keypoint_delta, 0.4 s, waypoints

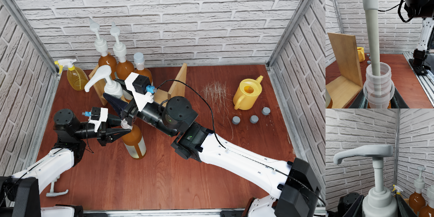R -141 449 330, -85 -25 46, 47 1 88, 44. L -140 643 322, 100 0 9, 9 -1 -100, 29. Camera 892, -3 86 52, 100 3 0

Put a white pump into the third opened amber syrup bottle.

R508541504518484516473483440 L500500500497500529503500471
